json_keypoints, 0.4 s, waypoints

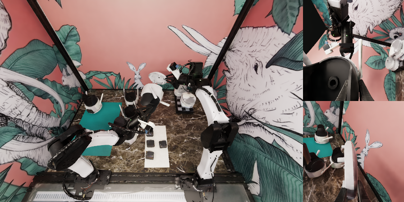R 502 -101 350, 47 83 -31, 88 -40 24, 16. L 316 -15 276, 57 -76 31, 3 -36 -93, 16. Camera -56 -34 795, 64 3 -77, 6 -100 1
{"right": {"points": [445.7, -200.3, 387.0, 485.8, -93.4, 345.8, 517.4, -107.9, 354.6]}, "left": {"points": [247.3, 75.9, 238.2, 316.5, -21.7, 258.6, 315.3, -8.7, 292.5]}}

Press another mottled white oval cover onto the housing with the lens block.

{"right": {"points": [422.4, -190.8, 391.8, 460.6, -82.9, 354.4, 478.9, -90.1, 357.8]}, "left": {"points": [247.3, 75.9, 238.3, 316.2, -18.8, 266.3, 315.5, -11.5, 285.2]}}
